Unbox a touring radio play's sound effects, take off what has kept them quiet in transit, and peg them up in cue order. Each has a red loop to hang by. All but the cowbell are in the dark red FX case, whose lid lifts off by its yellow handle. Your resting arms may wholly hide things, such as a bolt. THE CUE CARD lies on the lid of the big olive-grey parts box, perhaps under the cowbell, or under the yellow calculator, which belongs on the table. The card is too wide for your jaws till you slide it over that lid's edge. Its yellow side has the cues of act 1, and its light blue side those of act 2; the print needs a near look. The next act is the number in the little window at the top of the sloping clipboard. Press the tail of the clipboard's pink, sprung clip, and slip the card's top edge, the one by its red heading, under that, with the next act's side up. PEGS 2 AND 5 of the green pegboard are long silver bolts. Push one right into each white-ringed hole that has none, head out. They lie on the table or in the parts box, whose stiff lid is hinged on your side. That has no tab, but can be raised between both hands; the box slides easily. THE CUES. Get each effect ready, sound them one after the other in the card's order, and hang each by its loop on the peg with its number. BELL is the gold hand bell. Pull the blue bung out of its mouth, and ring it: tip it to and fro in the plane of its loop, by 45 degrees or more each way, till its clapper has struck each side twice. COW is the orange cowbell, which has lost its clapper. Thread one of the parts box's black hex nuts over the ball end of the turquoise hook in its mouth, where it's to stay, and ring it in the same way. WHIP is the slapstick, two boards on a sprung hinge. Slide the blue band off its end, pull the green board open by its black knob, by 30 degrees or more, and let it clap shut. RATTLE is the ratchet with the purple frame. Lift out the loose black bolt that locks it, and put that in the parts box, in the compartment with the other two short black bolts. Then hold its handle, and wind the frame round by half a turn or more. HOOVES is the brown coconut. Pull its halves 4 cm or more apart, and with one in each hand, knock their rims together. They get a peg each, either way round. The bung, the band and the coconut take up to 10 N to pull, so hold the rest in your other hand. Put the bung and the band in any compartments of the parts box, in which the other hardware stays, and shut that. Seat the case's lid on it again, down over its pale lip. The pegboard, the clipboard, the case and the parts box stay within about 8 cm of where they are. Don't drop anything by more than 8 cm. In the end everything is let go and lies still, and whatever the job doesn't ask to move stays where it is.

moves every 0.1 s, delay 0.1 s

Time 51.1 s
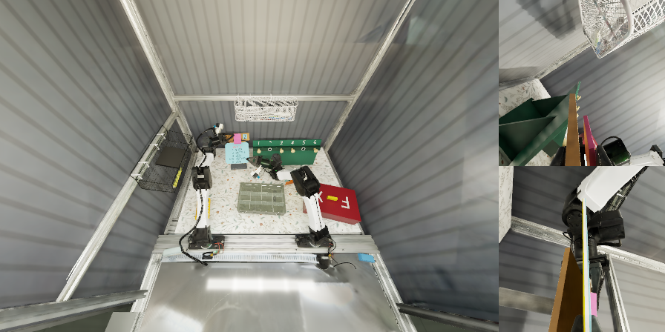C551 R489674410402489516503409458004 L469656442595484526502418442022

R501501513504503501497 L500501501
R503501514508503501497 L509498498498501499493
R503503515510503501497 L511499498497502499493
R503503514509504501497 L508499498497501499500
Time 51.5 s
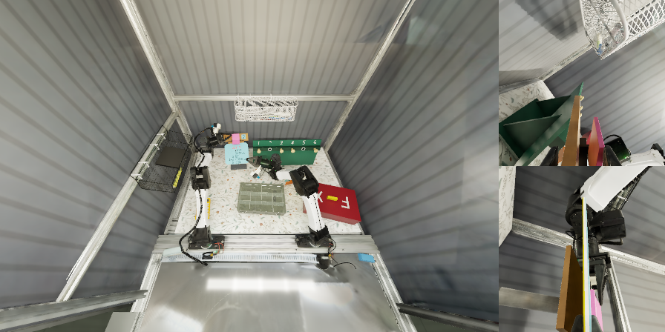C551 R488676411402489515503411455004 L465656442595484527504420441028

R503504512510504502497 L508499498496501499506
R503504512510504502498 L508498497496501499506
R504502512508504501497 L509496496496501498514
R504499510505503501497 L508494495497501499511
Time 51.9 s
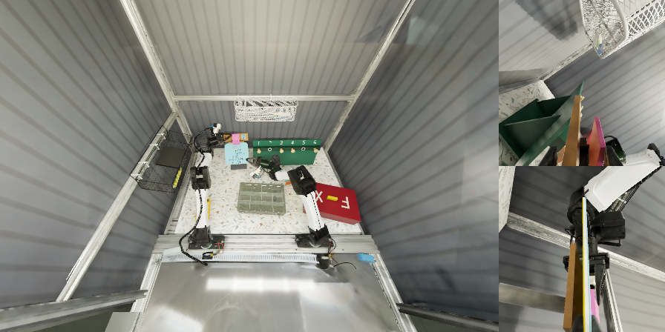C551 R488677411402487514504414449004 L465657442595485527504419442036

R504497509503503501497 L508492495497501499520
R504497509503503501498 L508489494498501499514
R504496509503503501498 L508487494499501499508
R504496509503503501497 L508484493
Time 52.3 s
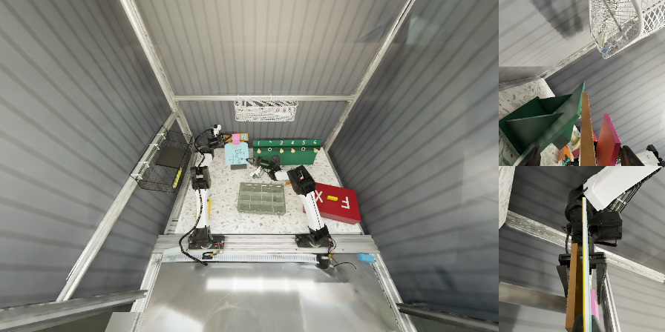C551 R488678412402487514504415447004 L465659443595485528503417445057

R504496509502503501498 L508482493
R504496508501504501498 L507482493
R503495507501504501497 L505483495502501499518
R503495507501504501497 L502489497501500499518
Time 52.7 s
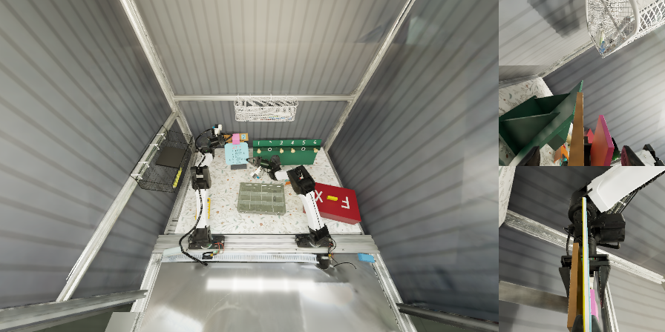C551 R488678412402486514504416446004 L467656441595485527503417444066

R503495506500503501498 L500495500500500499510
R503496506500503501498 L500496500
R503496506500503501498 L500496500
R503496506501503501497 L500496500
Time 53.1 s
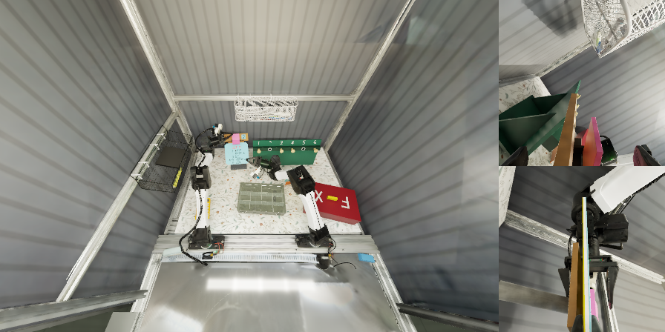C551 R488678412402487514504416446004 L467656441595485527502416445075

R503496506500503501498 L500496500
R503496505500503501497 L500497500
R503496505501503501498 L500498500
R503496505501503501498 L499500501
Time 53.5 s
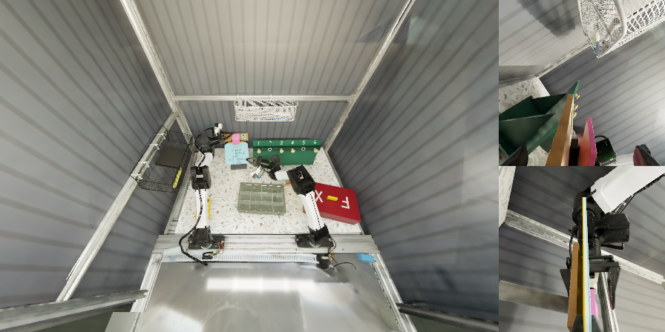C551 R488678412402487514504416446004 L468655441595484526502417444075

R503496505501503501498 L498501502
R502496505 L498502502
R502497504 L499503502
R502497504 L499505502
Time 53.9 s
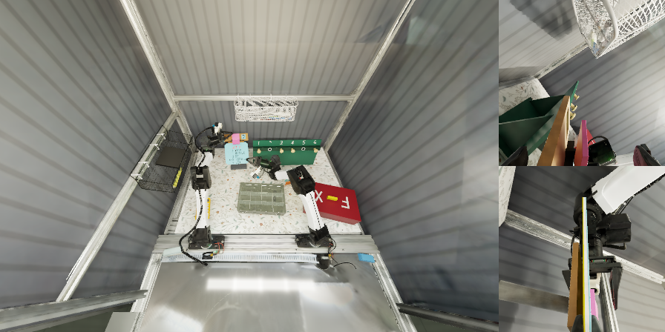C551 R488678412402487514504416446004 L468654441595484526502418443075

R502497504 L499505502
R502497504 L500505501
R502497503 L500505501
R502497503 L500505501
R502497503 L500505501
R502497503 L500505501
R502497503 L500505501
R502497503 L500505501
R502497503 L500505501
R502498503 L500505501
R501498502 L500505501
R501498502 L500504501
R501498502 L500503501
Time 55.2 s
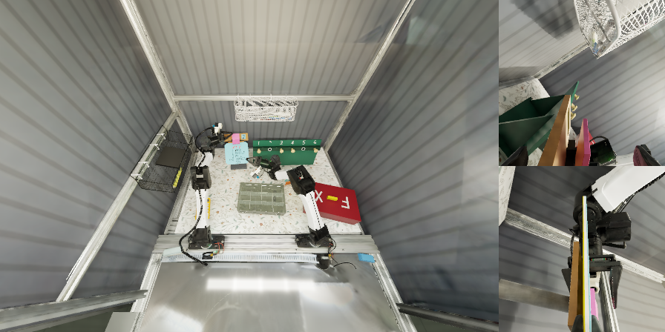C551 R488678413402486514504416446004 L468654441595484526502418443075

R501498502 L500502501
R501498502 L500502501
R501498502 L500502501
R501498502 L500502501
R501498502 L500502501
R501498502
R501498502
R501498502
R501498502
R501498502
R501499502 L500501501500500500483
R501498502 L500501501500500500483
R501498501 L500501500500500500490
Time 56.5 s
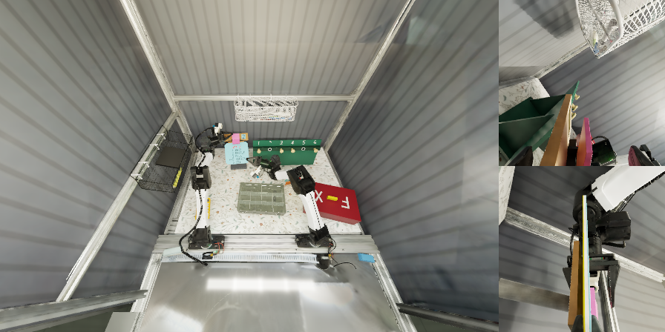C551 R489677413402486515503416446004 L468654441595484526502417444065

L500503500
L500503500
L500503500
L500503500500500500483
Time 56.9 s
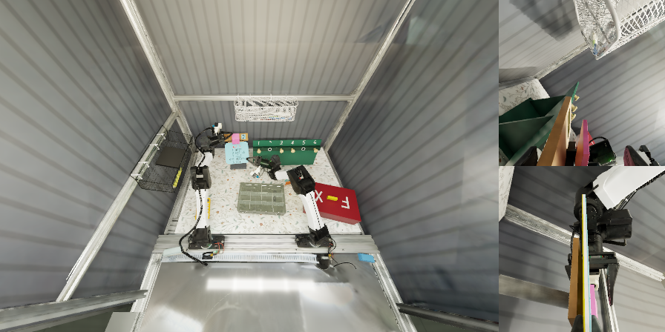C551 R489677413402486516503416445004 L467654441595484527502417444061

L500503500
L500503500
L500503500
L500503500
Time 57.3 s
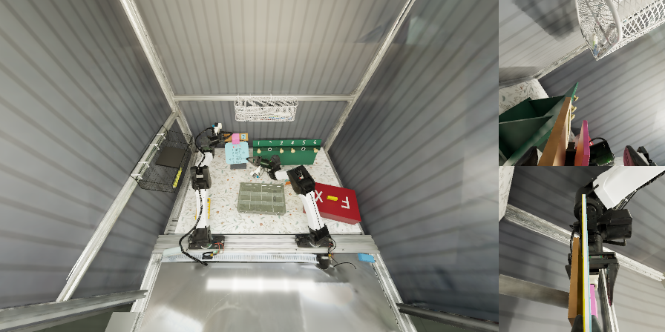C551 R489677413402486516503416445004 L467654441595484527501417445061

L500504500
L500505501
L500506502
L500507503
L500508503
L500509504
L500509503
L500510503
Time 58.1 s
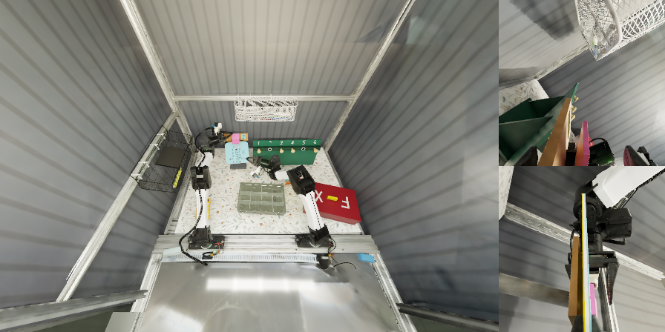C551 R489677414402486517503417445004 L467654442595483527501417444061

L500510503
L500510503
R500499501 L500510503
R499497503 L500510503
R499495505 L500510503
R499494507 L500510503
R499494507 L500510503
R499494507 L500510503
R498495505 L500510502
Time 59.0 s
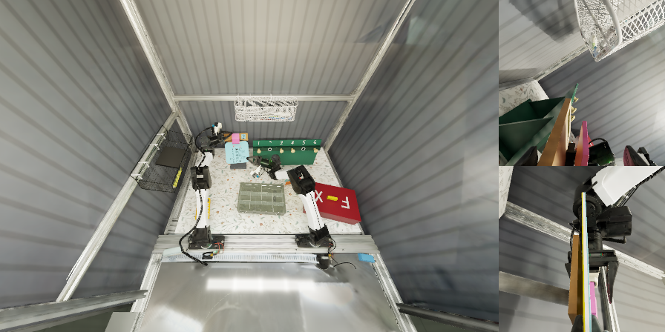C551 R489677415403486517503416445004 L467654442595483527501417444061

R498496504 L500510501
R498496504 L501509500
R498496504 L501508500
R498497503 L501507499
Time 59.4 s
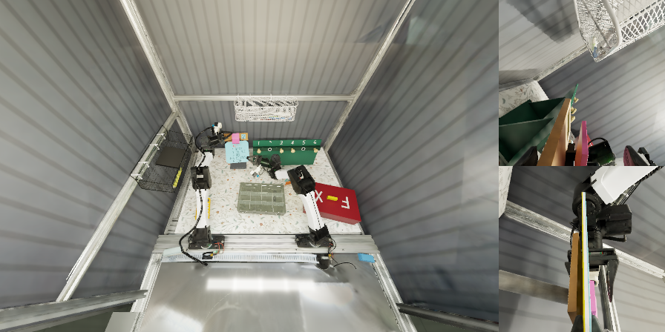C551 R489676415403486517503416446004 L467653442595483527501417444061

R497499501 L500506497
R496500500 L501505495501501502490
R496500499 L501504494501502503490
R496501499 L502504493501502503508
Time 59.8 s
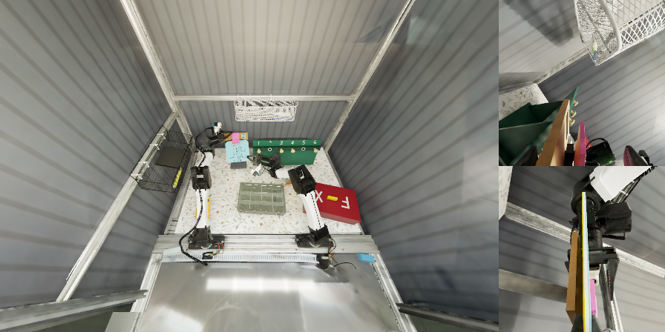C551 R490676416402486516503415447004 L467653443594481529501417444061

R496501499 L502505493501503504500
R496501498 L503505493501503504500
R497501498 L503505494497504503500
R497501498 L503505494496504502500
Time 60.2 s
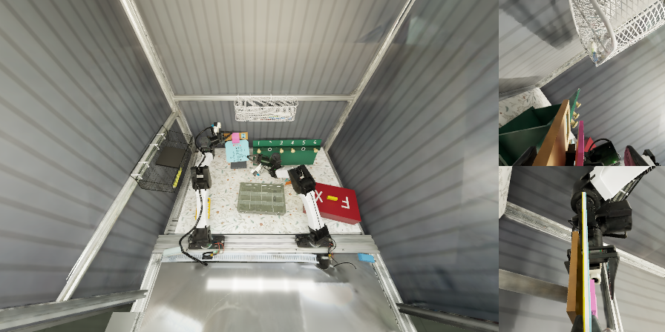C551 R490675417402486517503415447004 L467653443594481530502420440062

R497501498 L503505494495504502514
R497501497 L502505494495504502514
R497501496 L501500496495503501510
R497501496 L500488497
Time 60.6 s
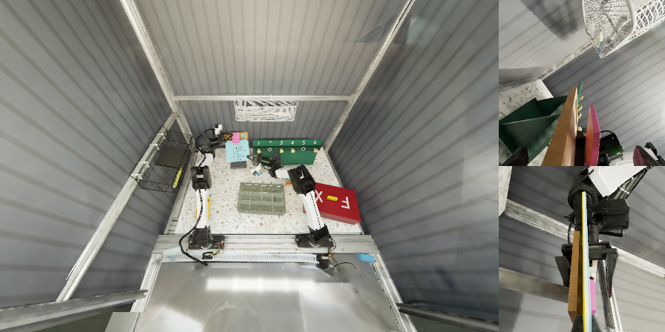C551 R490676417403486517502416446004 L468659442595485526503418443075

R497500496 L500484498
R498500496 L500483498
R498500496 L500483498
R498500496 L499484498
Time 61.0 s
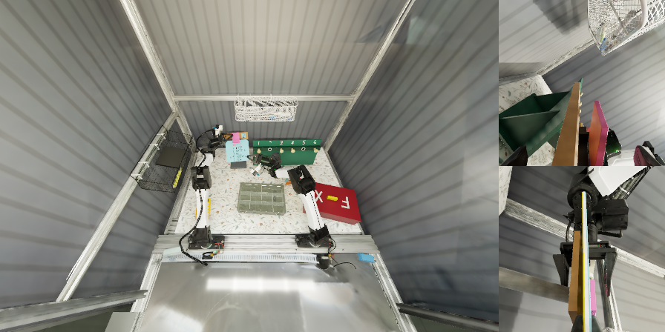C551 R490676417403486518502416446004 L468659441595485526502416445076

R498500496 L499484498503499499500
R498500496 L499484498503499499500
R498501496 L500485498504499499500
R499501496 L500487499503499500500
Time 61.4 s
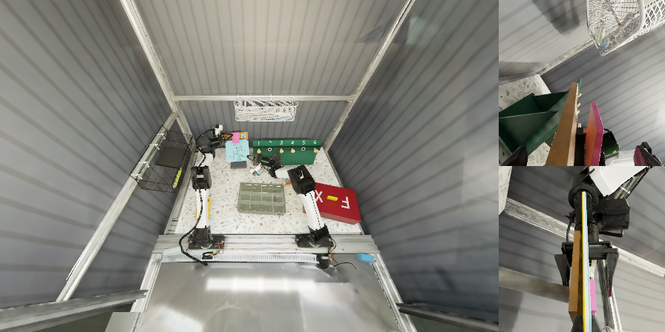C551 R490676417403486518502416446004 L468658441595485526501416446076

R499501496 L500489499503499500500
R499501496 L500491499503499500500
R499501496 L499494500
R499500497
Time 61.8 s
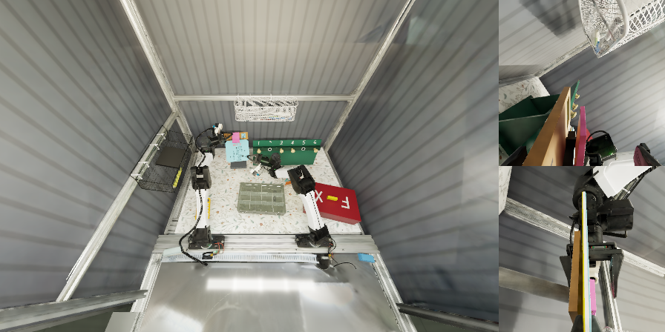C551 R490676417403486518502416446004 L468654441595484526502417444076

R499500497 L500502501
R499500497 L500504501
R499500497 L500504501
L500504501
